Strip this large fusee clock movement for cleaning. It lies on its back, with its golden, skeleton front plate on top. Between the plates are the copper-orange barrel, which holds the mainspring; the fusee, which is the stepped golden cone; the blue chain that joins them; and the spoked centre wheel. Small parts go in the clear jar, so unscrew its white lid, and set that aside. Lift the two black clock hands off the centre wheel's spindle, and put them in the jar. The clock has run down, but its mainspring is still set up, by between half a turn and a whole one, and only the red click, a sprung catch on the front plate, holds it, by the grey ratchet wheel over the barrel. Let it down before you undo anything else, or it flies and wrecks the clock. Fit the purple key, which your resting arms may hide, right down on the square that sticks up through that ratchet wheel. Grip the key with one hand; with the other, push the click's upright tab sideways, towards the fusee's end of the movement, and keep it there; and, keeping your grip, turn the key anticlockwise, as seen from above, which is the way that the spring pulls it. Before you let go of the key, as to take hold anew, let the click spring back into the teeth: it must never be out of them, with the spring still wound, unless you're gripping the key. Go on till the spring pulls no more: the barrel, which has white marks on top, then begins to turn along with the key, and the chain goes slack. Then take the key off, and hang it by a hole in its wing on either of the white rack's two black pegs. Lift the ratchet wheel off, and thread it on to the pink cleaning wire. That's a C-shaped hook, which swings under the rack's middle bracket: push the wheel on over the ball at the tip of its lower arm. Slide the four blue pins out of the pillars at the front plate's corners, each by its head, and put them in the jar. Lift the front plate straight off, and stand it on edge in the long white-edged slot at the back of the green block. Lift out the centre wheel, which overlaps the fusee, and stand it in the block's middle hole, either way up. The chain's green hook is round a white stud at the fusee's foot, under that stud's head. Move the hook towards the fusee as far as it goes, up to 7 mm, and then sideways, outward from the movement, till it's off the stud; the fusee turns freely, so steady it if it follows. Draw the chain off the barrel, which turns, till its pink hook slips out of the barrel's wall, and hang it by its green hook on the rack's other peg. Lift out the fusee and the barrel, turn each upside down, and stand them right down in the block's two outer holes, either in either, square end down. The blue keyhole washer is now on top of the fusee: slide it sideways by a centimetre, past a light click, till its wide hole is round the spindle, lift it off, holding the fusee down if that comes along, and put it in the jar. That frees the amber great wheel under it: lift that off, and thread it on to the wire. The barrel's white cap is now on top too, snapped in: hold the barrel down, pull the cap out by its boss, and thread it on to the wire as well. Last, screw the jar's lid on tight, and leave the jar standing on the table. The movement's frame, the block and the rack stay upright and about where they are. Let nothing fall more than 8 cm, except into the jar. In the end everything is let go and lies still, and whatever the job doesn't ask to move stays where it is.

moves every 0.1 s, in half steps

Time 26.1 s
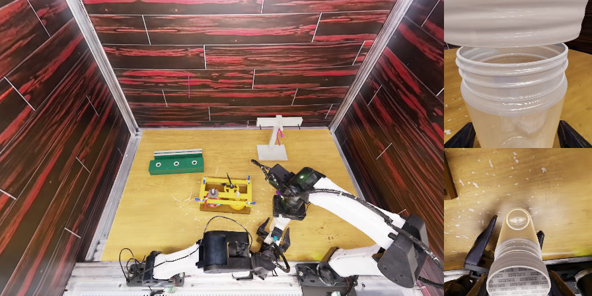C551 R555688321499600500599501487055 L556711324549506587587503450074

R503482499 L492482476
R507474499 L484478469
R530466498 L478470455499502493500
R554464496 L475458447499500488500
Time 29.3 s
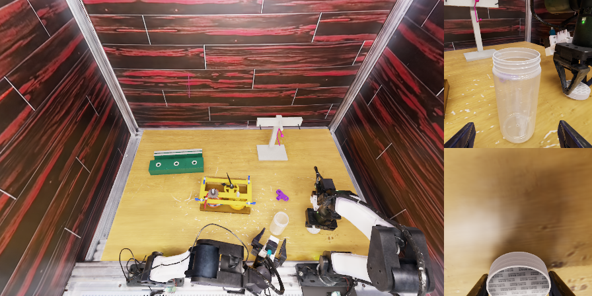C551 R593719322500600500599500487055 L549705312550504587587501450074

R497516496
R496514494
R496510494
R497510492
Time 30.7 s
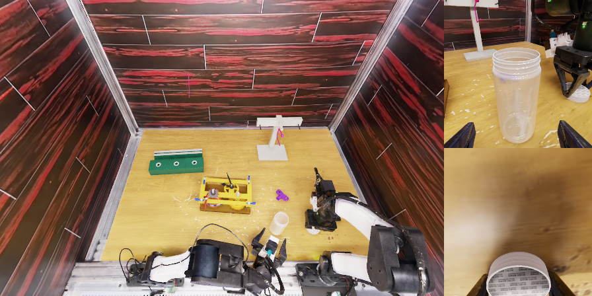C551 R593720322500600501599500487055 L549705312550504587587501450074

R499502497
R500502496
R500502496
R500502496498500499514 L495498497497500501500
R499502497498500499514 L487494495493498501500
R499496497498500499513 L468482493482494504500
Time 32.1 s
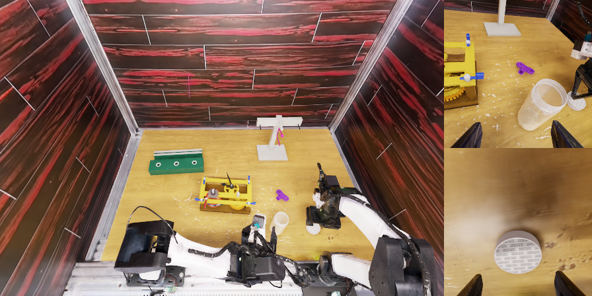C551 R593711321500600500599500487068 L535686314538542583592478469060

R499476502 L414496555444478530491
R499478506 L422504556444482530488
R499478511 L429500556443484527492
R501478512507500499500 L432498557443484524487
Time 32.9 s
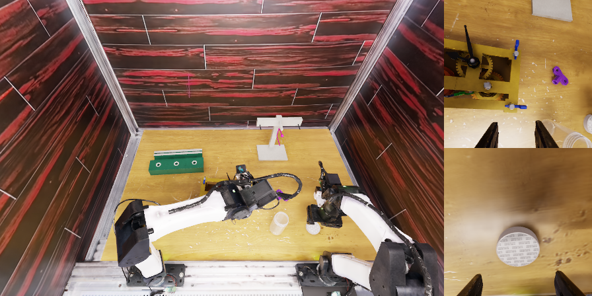C551 R593709322500600501599500487068 L523677339518581556597476503031

L448538550438492524500
L448542545439492523500
L447544542438492520500
L447552533441492519500
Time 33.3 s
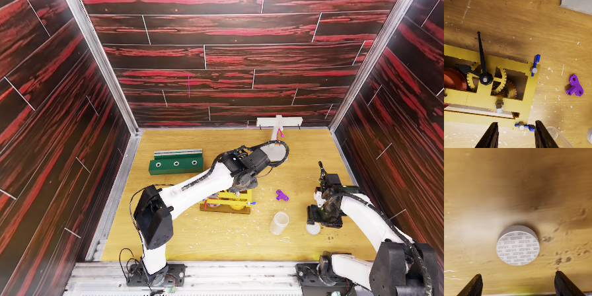C551 R593709321500600500599500487068 L518680351511593535597482517031

L448554523443494518500
L453550509451496517500
L457542500457498514500
L460536495464498513500
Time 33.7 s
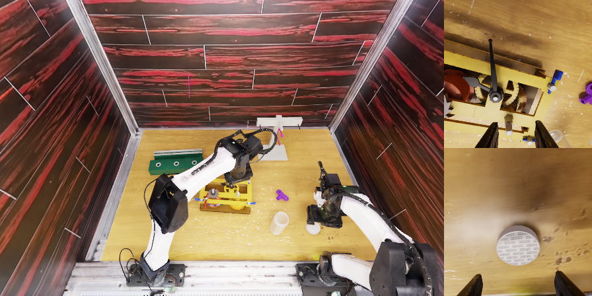C551 R593709321500600500599500487068 L515686357507598517596489524031

L462530494469500511500
L467528494474500511500
L469526495476500512500
L470524493478498511500
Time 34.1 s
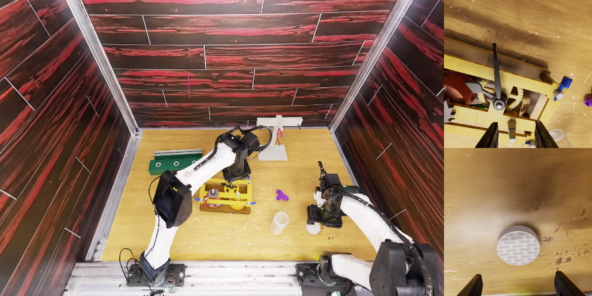C551 R593709321500600501599500487068 L514688359506599510596491526031

L470524493478498511500
L467526494478498511500
L469524495481498511500
L471522492483500511500
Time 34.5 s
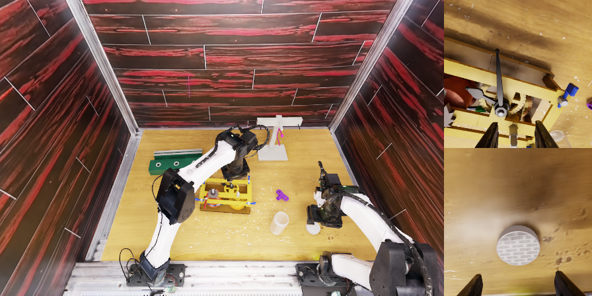C551 R593709321500600501599500487068 L513690360505600505596493528031

L472516488486500511500
L475512487486502509500
L475512487488500510500
L476512490488500510500
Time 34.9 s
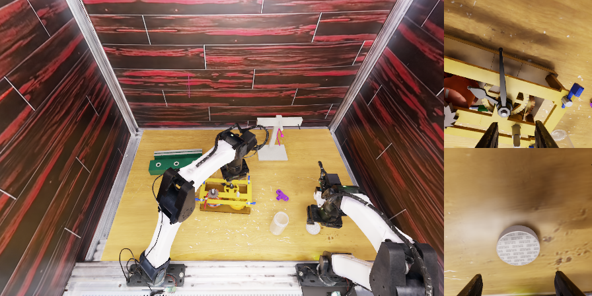C551 R593709321500600501599500487068 L512691360504600503596495528031

L478512491491500509500
L486510493493500505500
L492504494
L496504495
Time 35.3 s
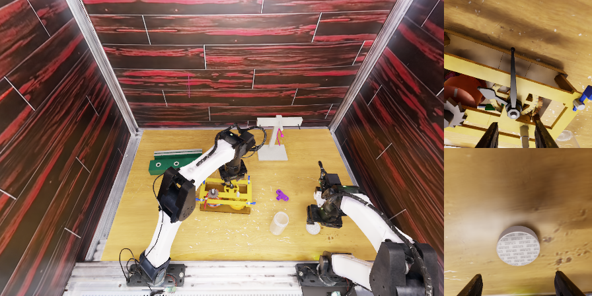C551 R593709322500600501599500487068 L510691359502600500596498528031

L497502496
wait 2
L501506498
L502510496
L502518496
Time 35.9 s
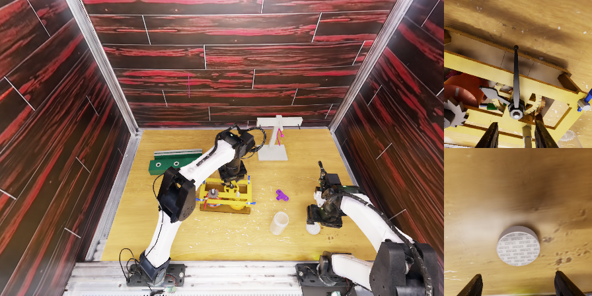C551 R593709322500600501599500487068 L509693358501600498596500528031

L504520497
L507518499
L510512503506500496500
L512508504507500495500
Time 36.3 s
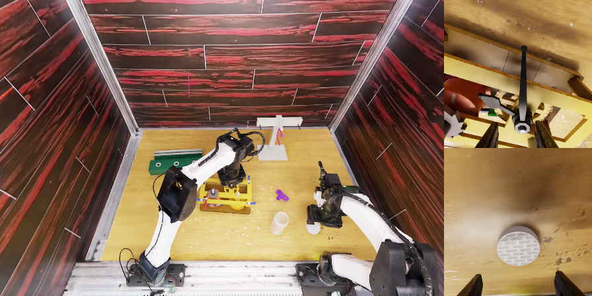C551 R593709322500600501599500487068 L508697357499600496596502528031

L512506504507500495500
L511498505507500495500
L509494505506500496500
L509492505506500496500
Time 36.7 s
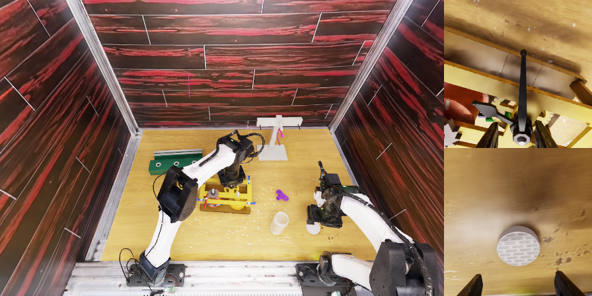C551 R593709322500600501599500487068 L508699357499600496596502528031

L510490503506500496500
L510492503506500496500
L508490502506500496500
L507490504506500496500
L507490504506500496500
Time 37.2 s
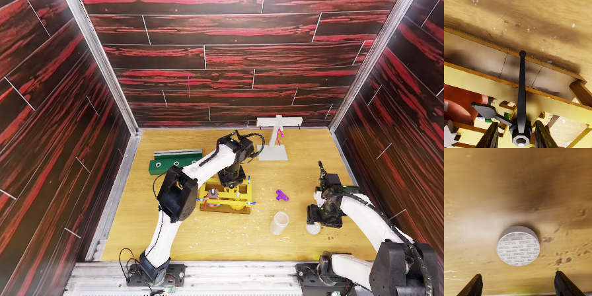C551 R593709322500600501599500487068 L508699357500600496596501528031

L508488502506500496500
L505490503506500496500
L504488502
L504486502
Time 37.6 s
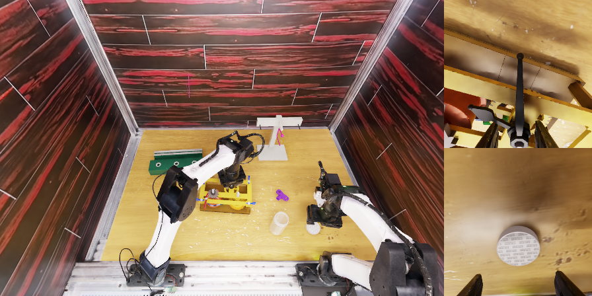C551 R593709322500600501599500487068 L509700358500600498596500528031

L504486502
L502490501
hold
hold
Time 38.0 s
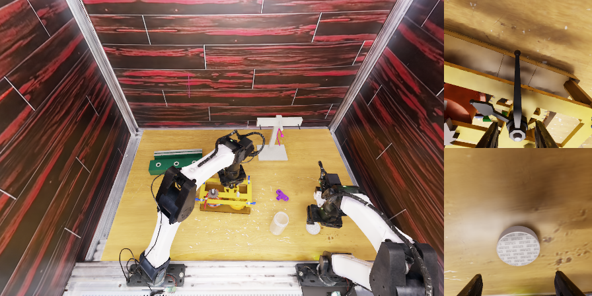C551 R593709322500600501599500487068 L509698358501600499596499528031

hold
hold
L500500500500500500469
L500500500500500500469
L496500498499500502487
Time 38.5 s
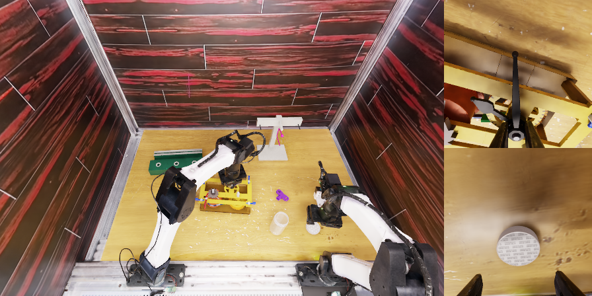C551 R593709322500600501599500487068 L509698358502600500596498528013

L496502498498500504487
L496502498497500501487
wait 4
L498498499
L499494497
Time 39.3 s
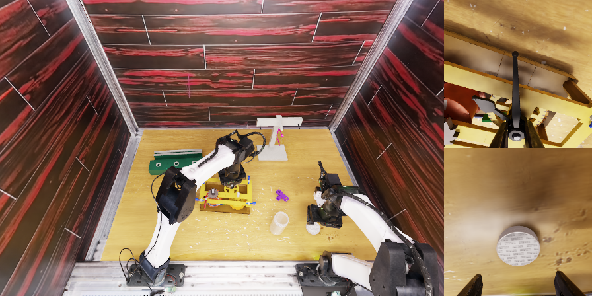C551 R593708322500600501599500487068 L509698358501600500596499528013

L501482498
L501470498
L501460498502502501490
L501458498504502502490
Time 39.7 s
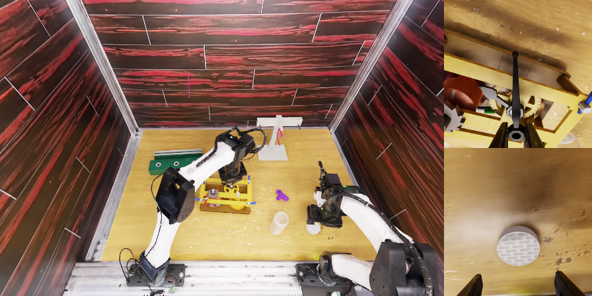C551 R593708322500600501599500487068 L509693358502600501596498528013

L504456497514504503490
L509450500525506504490
L518440496539510502490
L523430498551512501490
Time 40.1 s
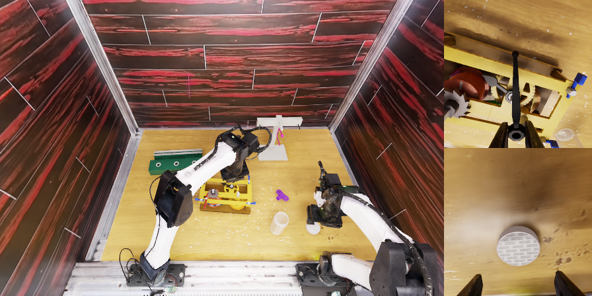C551 R593708322500600501599500487068 L511686356500599511597498523013

L528426498557510502490
L531428505560508501490
L538434506561508500490
L538440501561506500490
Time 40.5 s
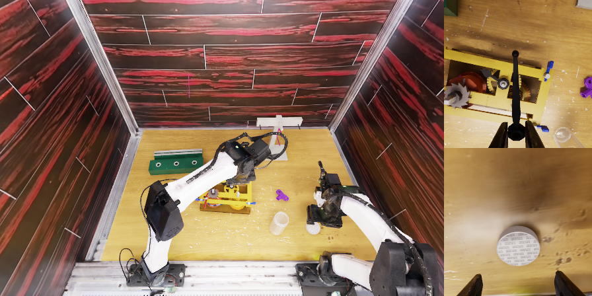C551 R593708322500600501599500487068 L515675352500593536599495513014

L543440495564506499490
L547436491564506497490
L552440486564506497490
L556444484565504495490
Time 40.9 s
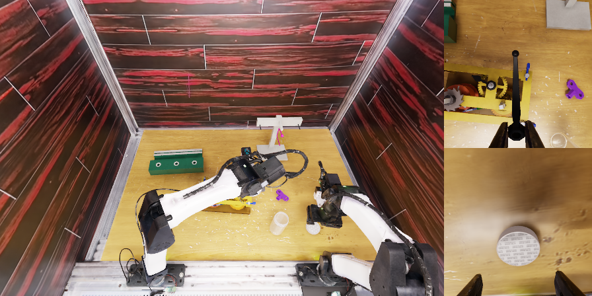C551 R593708322500600501599500487068 L523668347503581559600494503014

L557456476565504495490
L560462470566504493490
L561472464564502493490
L564478463564502490490
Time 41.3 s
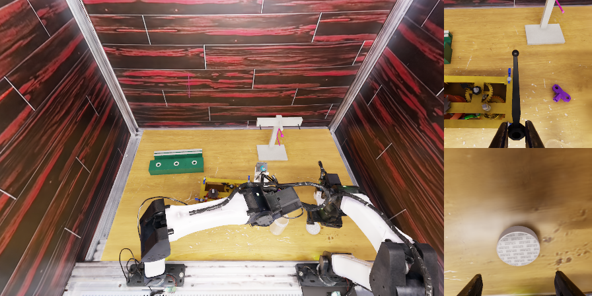C551 R593708322500600501599500487068 L532666338507562578600498493014

L549478475551498488490
L549496475547498488490
L551510470546498490490
L551528466544500493490
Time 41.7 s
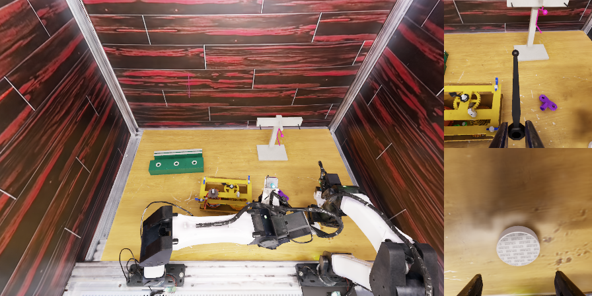C551 R593708322500600501599500487068 L539666332512544589599496489014

L559542456542502497490
L557544455541500494490
L553540458539500493490
L539530468532500494490
